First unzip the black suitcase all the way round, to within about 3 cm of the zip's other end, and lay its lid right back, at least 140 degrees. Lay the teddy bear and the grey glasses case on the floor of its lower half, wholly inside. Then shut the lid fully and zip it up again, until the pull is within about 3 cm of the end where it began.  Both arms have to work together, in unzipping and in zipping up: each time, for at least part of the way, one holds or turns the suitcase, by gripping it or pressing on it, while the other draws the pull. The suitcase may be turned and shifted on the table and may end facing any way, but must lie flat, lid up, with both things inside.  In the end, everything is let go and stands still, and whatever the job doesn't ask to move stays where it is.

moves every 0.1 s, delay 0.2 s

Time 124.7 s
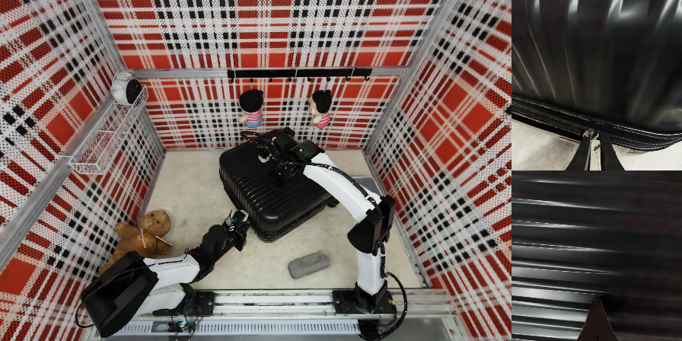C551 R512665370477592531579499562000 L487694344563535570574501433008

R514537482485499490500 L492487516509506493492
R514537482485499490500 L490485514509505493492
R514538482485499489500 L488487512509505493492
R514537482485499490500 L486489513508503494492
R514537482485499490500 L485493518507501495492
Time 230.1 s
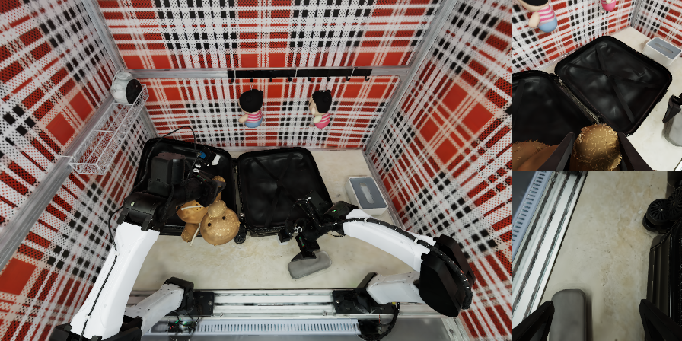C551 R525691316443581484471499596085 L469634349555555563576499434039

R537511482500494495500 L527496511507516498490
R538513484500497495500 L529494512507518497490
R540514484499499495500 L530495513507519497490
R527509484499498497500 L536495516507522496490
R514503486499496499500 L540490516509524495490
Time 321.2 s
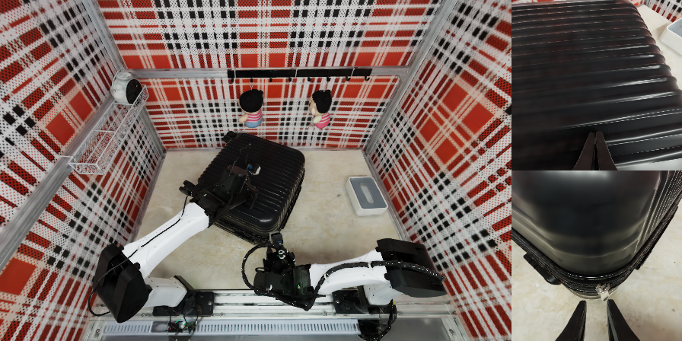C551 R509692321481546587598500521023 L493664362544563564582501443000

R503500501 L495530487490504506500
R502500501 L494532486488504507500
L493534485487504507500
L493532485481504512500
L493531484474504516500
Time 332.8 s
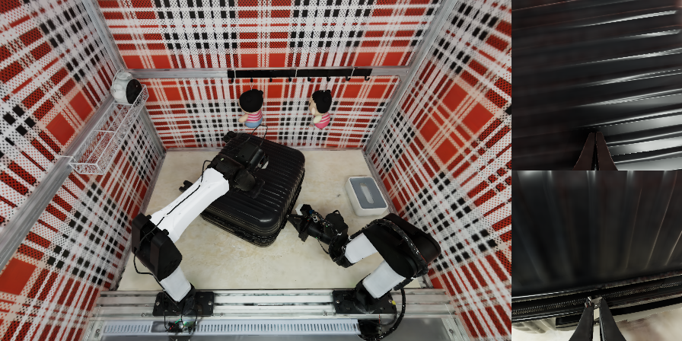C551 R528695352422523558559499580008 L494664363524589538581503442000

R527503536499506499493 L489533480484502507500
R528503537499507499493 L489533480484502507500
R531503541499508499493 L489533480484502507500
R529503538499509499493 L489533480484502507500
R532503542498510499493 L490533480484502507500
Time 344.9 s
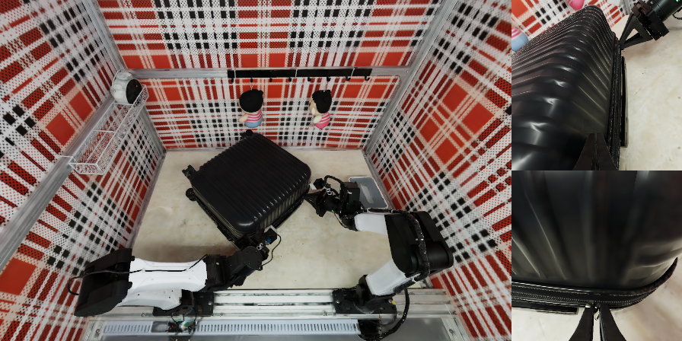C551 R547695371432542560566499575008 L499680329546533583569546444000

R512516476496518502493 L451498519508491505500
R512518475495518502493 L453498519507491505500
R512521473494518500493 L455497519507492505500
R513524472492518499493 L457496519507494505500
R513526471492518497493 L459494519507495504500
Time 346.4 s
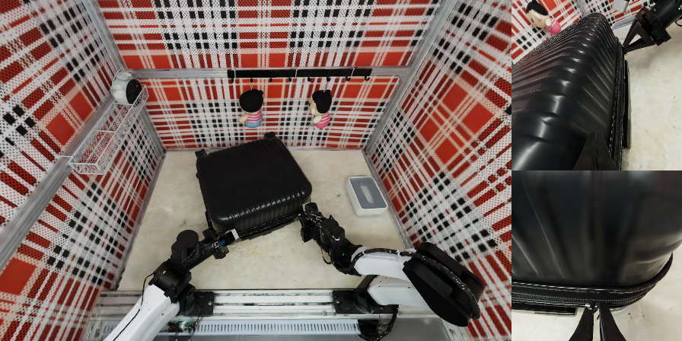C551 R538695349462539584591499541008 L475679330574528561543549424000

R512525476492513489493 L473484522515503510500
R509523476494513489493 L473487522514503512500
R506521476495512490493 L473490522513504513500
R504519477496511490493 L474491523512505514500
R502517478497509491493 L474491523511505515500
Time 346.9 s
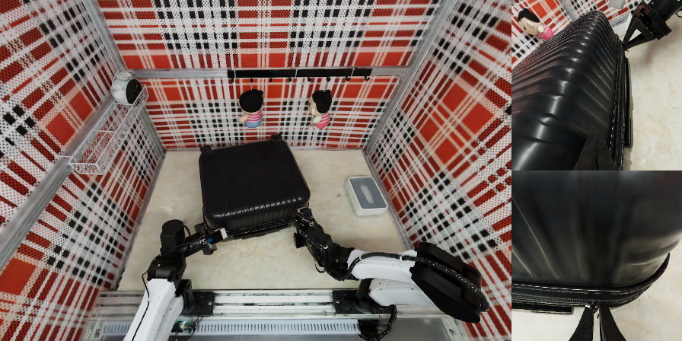C551 R534695343474542587596499529008 L468679332581530551531552420000

R500515478498508491493 L474491525511504515500
R498514478498507491493 L474491526512503516500
R496513478498507492493 L474491528513502517500
R495512478498506492493 L474490529514501517500
R493511477498505492493 L473490531514500518500
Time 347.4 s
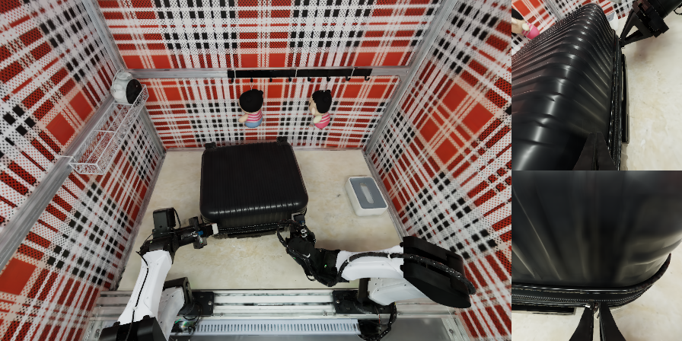C551 R528695338485542589599499517008 L463679335584537540520548414000

R492510476498503493493 L472490533513500519500
R491510476497503493493 L472490535513499520500
R490509476497502493493 L473490537513499520500
R488509475496502494493 L474489538514500519500
R487509474496502494493 L476487539514501518500
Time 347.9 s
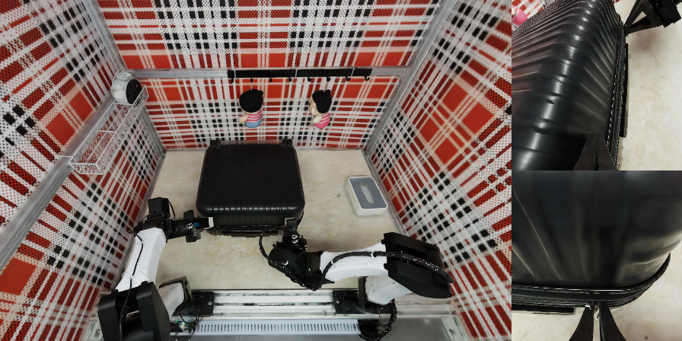C551 R523695335494542591600499507008 L457679338580548537514544411000

R487509473495502494493 L477486540515502516500
R486508472495503495493 L479485541516502515500
R486508471494503495493 L480484541516503512500
R486508470494503495493 L481484542516503510500
R486507470494504496493 L481484544516502510500
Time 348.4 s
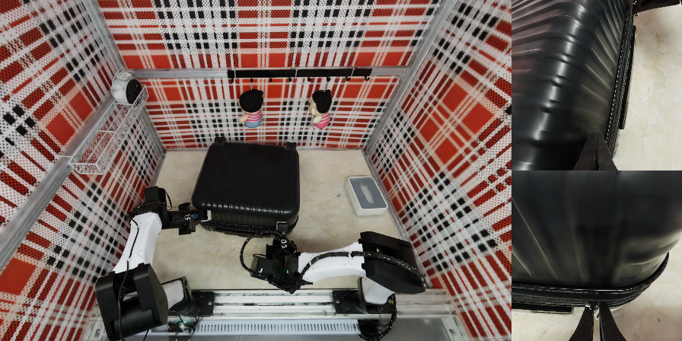C551 R515695331505542591600499495008 L451679343571563533506541409000

R485507469494504496493 L482483545516501510500
R485506468494505496493 L483483546515500511500
R484506467493505496493 L484482548514499511500
R481506468494505497493 L486482547513498510500
R478505468494504498493 L489482545511497510500
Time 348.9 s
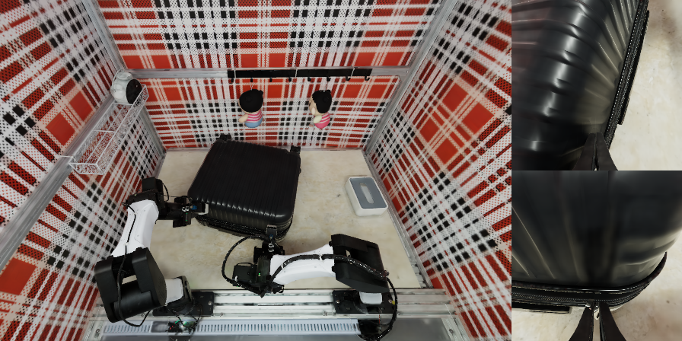C551 R507695328516542590599499483008 L444680349561573531503537407000

R485504475495501499493 L496486532507498506500
R492503481496499499493 L501490520504500503500
R496502485497497499493 L504494512503501500500
R496502487497497499493 L505496508501501499500
R496501488498497499493 L505497506
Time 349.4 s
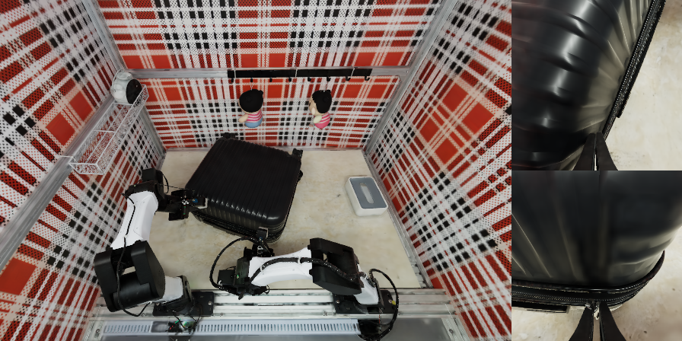C551 R502695327521541589597499477008 L440679352552580530501534406000

R497501491498497499493 L505499503499500498500
R498501493498498499493 L505501501498500498500
R499500496 L505503498496500498500
R500500498499499499493 L504505496495500498500
R501499500 L505506493493499498500
R501499501500500499493 L505506493493499498500
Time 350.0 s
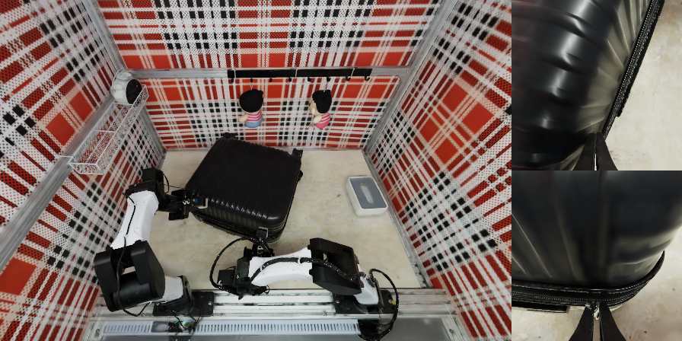C551 R502695327521541589597499477008 L440680353551581529500534406000

L505505493494499497500
L506505494494500497500
L507504494494500497500
L507504494494500497500
L507504494495500497500
L506503495495500497500
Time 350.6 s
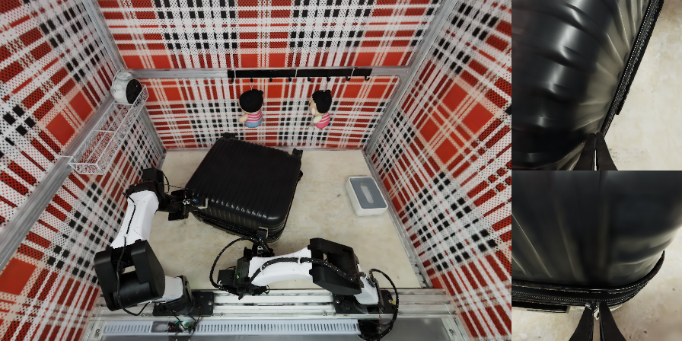C551 R502695327521541589597499477008 L440680352550582528500533405000

L504502496497500497500
L503501497498500498500
L503499498
L502499499
L502499500
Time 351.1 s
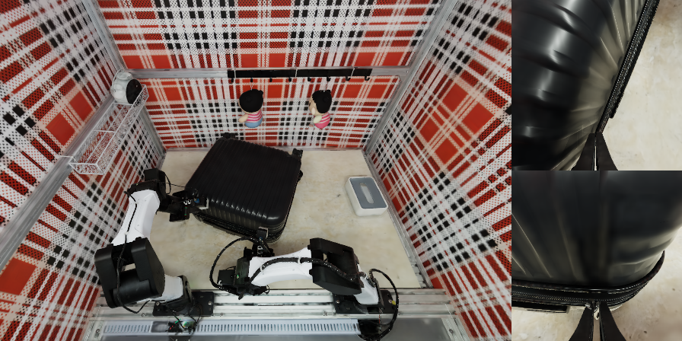C551 R502695327521541589597499477008 L441681351551582525501528404000

L502499500
hold
hold
hold
hold
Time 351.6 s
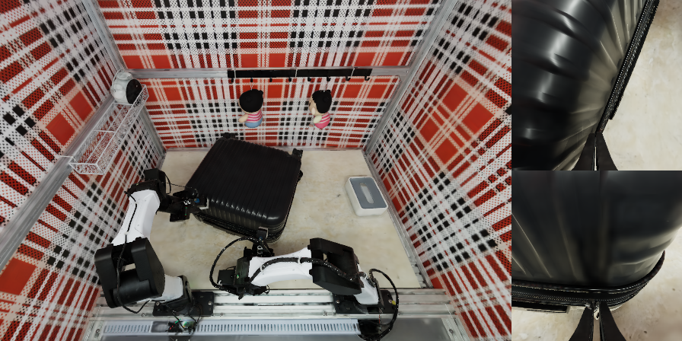C551 R502695327521541589597499477008 L441681351552582525501528404000

hold
L499494486498496498500
L498487473495493496500
L498483466494491496500
L500481472494488495500
L503483480494487495500
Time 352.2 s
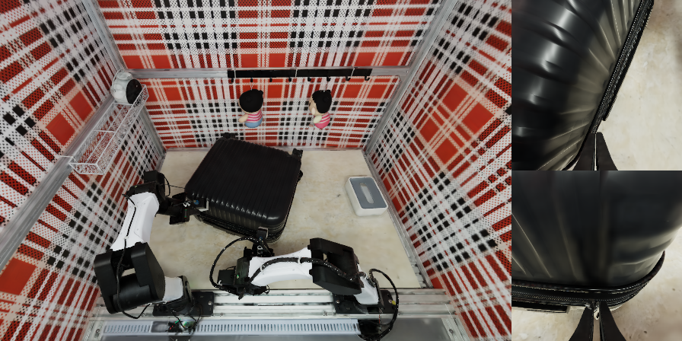C551 R502695327521541589597499477008 L441678346552581526506527404000

L504484486494485494500
L503483489494484494500
L503482494496483495500
L504481498497483495500
L505479501498483495500
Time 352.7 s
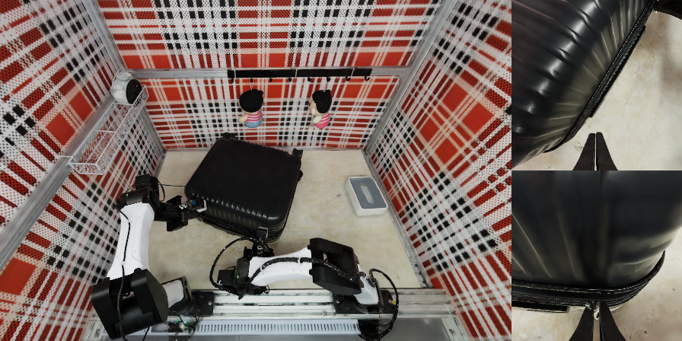C551 R502695327521541588597499477008 L443672340552580530523521405000

L505478504498483496500
L510471511500480495500
L513464519502475494500
L515461527504472494500
L514460534505469494500
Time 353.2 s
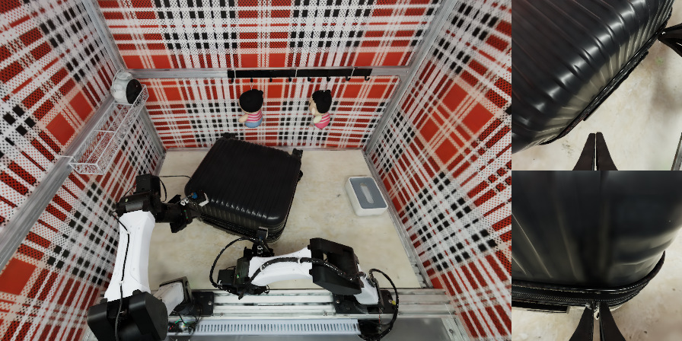C551 R502695327521541588597499477008 L448665340552577536542514410000

L505470531504474496500
L505472535505473495500
L508472538507472494500
L516471542509471492500
L518470546510470490500
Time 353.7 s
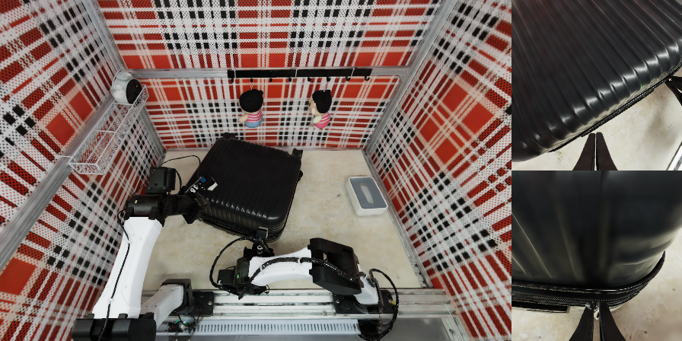C551 R502695327521541588597499477008 L457658346548574547564508423000

L517476550511468489500
L518482552511468489500
L518491549511471490500
L517500544510474490500
L510507536509480493500
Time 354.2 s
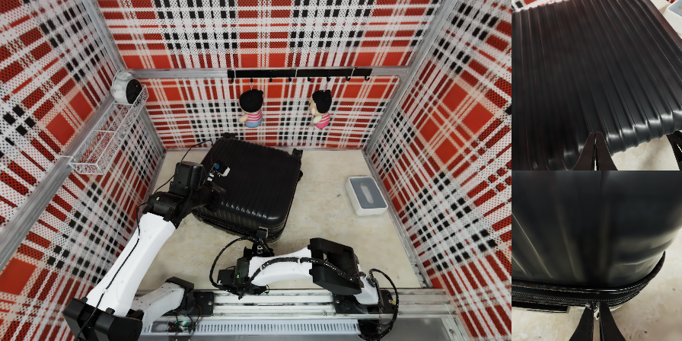C551 R502695327521541588597499477008 L470655355543568560581501441000

L506509529509486496500
L500508523509490498500
L498508518508493499500
L496508514506494501500
L494512510504495502500
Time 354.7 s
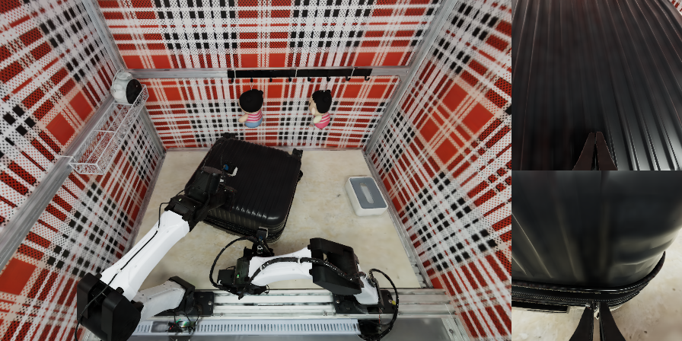C551 R502695327521542588597499477008 L475664360539565565587497451000

L490520502498495505500
L487528496493496508500
L485531492489496510500
L484534489487496511500
R506500501500501499493 L484531490481496514500
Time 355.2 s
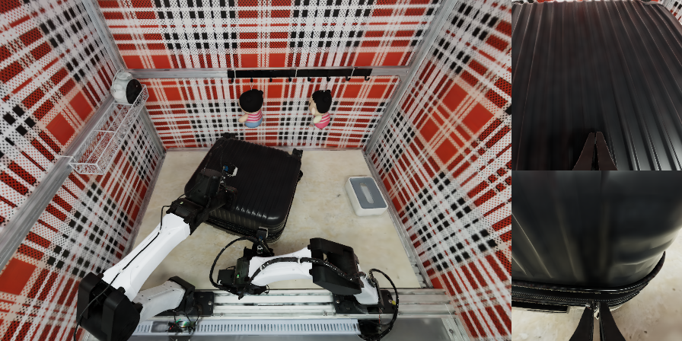C551 R502695327521542588597499477008 L476664361540562567587497451000

R511499502499503498493 L484530490474496517500
R512499501501501499493 L484530489471496519500
R512498500502500499493 L483531487473496518500
R512498500503498499493 L483531487476496517500
R511498501504497500493 L482530486477497517500
R509498502506497500493 L482530486476497517500
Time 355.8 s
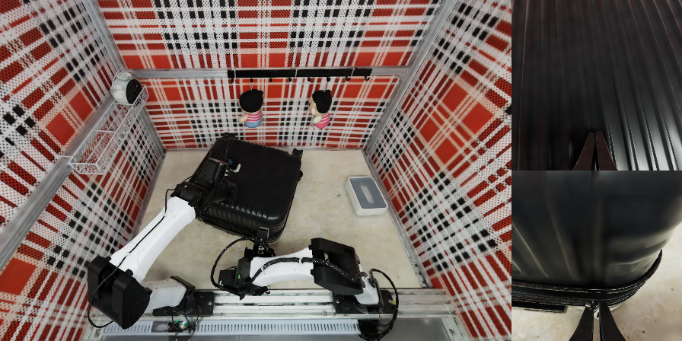C551 R503695326521542589597499478008 L476664361533577554588496452000

R508497502507496500493 L482530486476497517500
R506497502508496500493 L482531485476497517500
R505497503509495500493 L482531484476498518500
R506498503509495499493 L482531484479498516500
R507498503508495499493 L481531484483498514500
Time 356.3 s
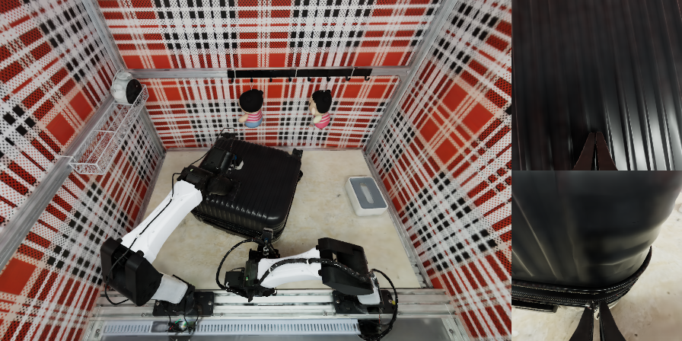C551 R506695326517540590598499481008 L476664362527587541588495453000

R507498503508496498493 L481531484486498513500
R507499502507496498493 L482531484486498513500
R505499502507497498493 L482531484486498513500
R504499503506498498493 L482531484486498513500
R503499503505499498493 L482531484486498513500
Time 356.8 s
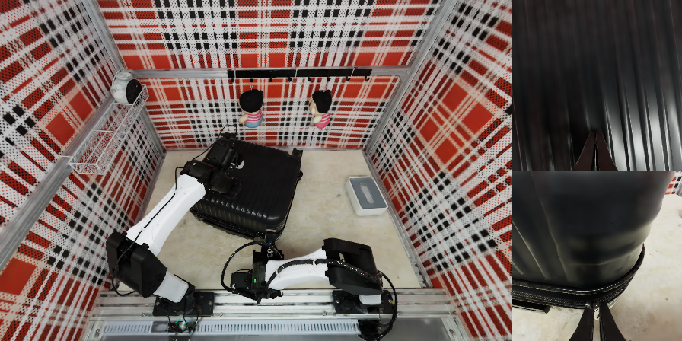C551 R508695326514537592599499486008 L476664362525589538588495453000

R503499503505499498493 L482530484486498513500
R502499502505499498493 L482531484486498513500
R502499502505499498493 L482531484486498513500
R502499502504499499493 L482531484486498513500
R502499502504499499493 L482531484486498513500
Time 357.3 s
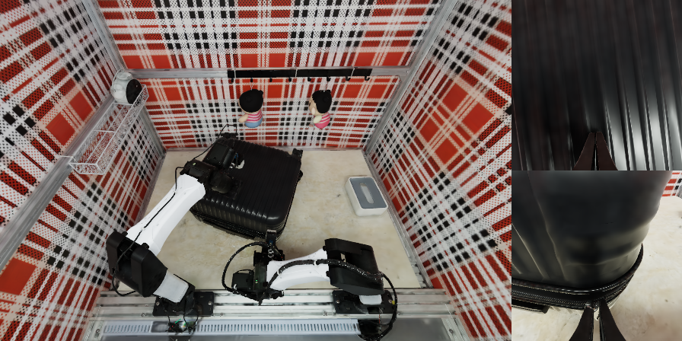C551 R509695326513536592599499486008 L476664362525589538588495453000

R501499502503499499493 L482530484486498513500
L482531484486498513500
L482531484486498513500
L482531484486498513500
L481531484486498513500
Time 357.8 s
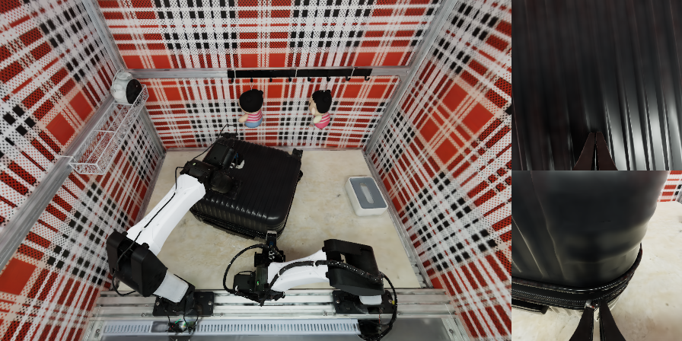C551 R509695326512533594599499487008 L476664362525589538588495453000

R498498502501497500493 L482530484486498513500
R495498503502494501493 L482531484486498513500
R495497502503493501493 L481531484486498513500
R494497502503492502493 L482531484487498513500
R493497502503492502493 L482531484486498513500
R493496501502492502493 L482531484486498513500
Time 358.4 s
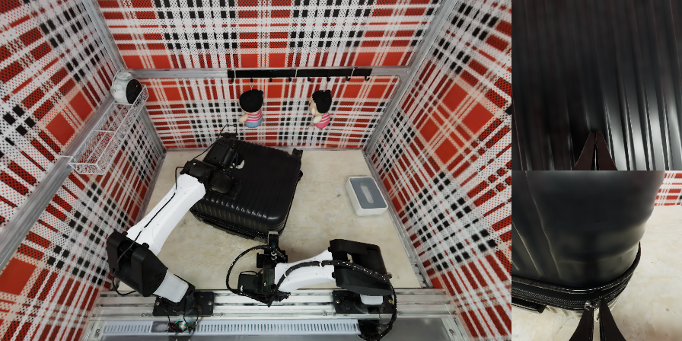C551 R510695326507530595600498493008 L476664362525589538588495453000

R492496501502493502493 L482531484486498513500
R492496501501493502493 L482531484486498513500
R492495501501493503493 L482531484486498513500
R492495501501492503493 L482531484486498512500
R492495502501492503493 L481531484486498513500
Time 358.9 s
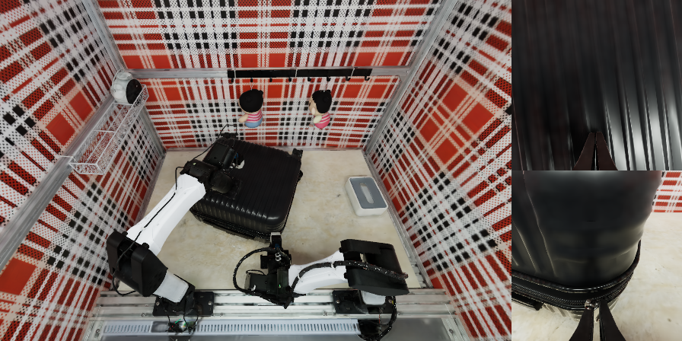C551 R512695327500527596600497501008 L476664362525589538588495453000

R491495503500491503493 L482531484486498513500
R490495504500491503493 L482531484486498513500
R489495504499490504493 L482531484486498512500
R488494503498489504493 L482531484486498512500
R487494503498488504493 L482531484486498513500
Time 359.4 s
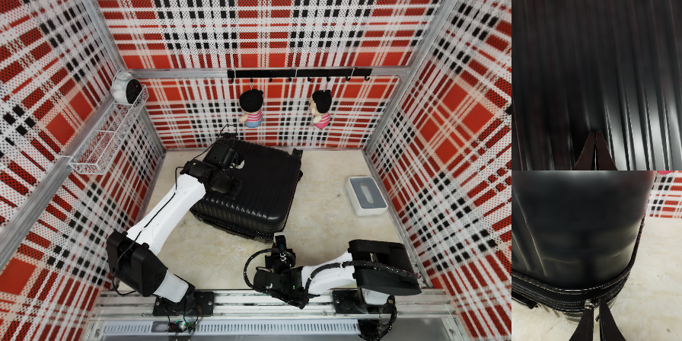C551 R514695328493524597600497508008 L476664362525589538588495453000

R486494502498486504493 L481531484486498513500
R484493501498485504493 L482531484486498513500
R483493500498482504493 L482531484486498512500
R480493500497480505493 L482531484486498513500
R478493500498476505493 L482530484486498512500
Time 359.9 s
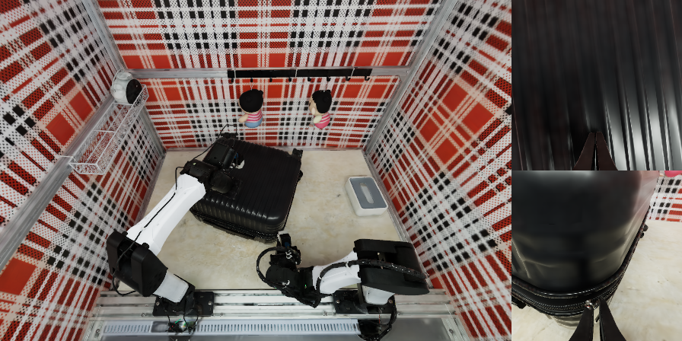C551 R517695330486523596599496515008 L476664362525589538588495453000

R476492500498473505493 L482531484486498512500
R474493499498469504493 L482531484486498513500
R472494497498466504493 L481531484487498513500
R471495495498463503493 L482531484486498513500
R470498493498462503493 L482531484486498512500
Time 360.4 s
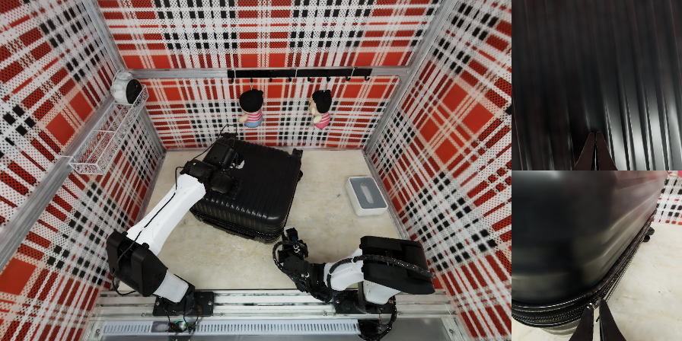C551 R522695334475524594596496527008 L476664362525589538588495453000

R472500490497463501493 L482531484486498512500
R475503489496464500493 L482531484486498512500
R477505489494466499493 L482531485487498513500
R478507488493467498493 L482531485487498513500
R480506487493469498493 L482531485487498512500
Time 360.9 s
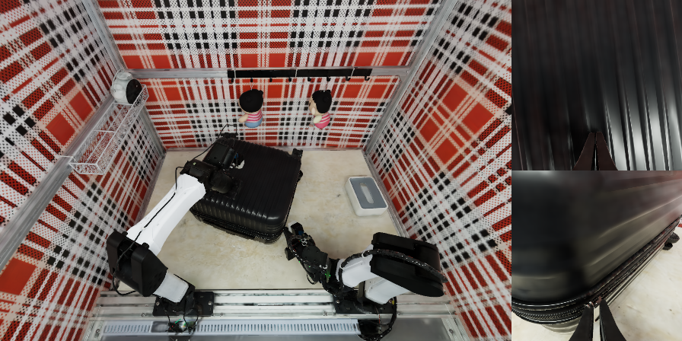C551 R523695336456526586588496547008 L476664362525589538588495453000

R482505487492470498493 L482531485487498512500
R479503485494469499493 L482531485487498512500
R478501487495469500493 L482531485487498512500
R479498491498471503493 L482531485487498512500
R477494493500471505493 L482531485487498512500
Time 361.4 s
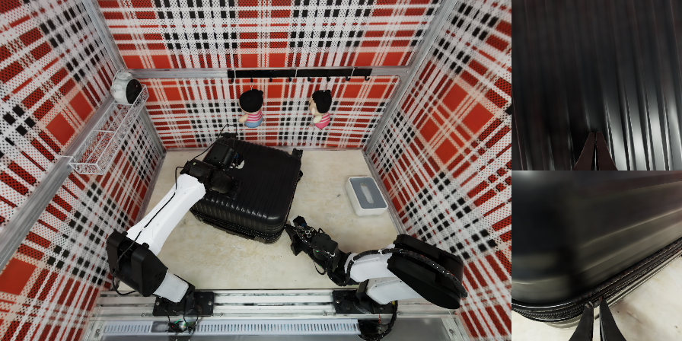C551 R524695340441531574578496563008 L476664362525589538588495453000

R476493494502471507493 L482531485487498512500
R476492494504471508493 L482531485487498512500
R478491496505472509493 L482531485487498512500
R482489497505474509493 L482531485487498512500
R487492500504479508493 L482531485487498512500
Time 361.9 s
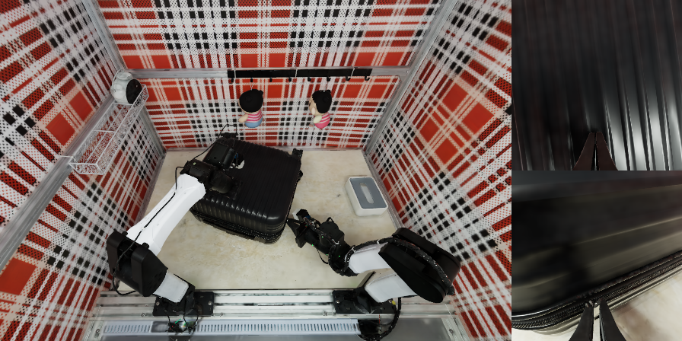C551 R527695346432528567569496572008 L476664362525589538588495453000

R491495502504483507493 L482531485487498512500
R494499508501485506493 L482531485487498512500
R498503515499486504493 L482531485487498512500
R502503524498488503493 L482531485487498512500
R506504530497491502493 L482531485487498512500
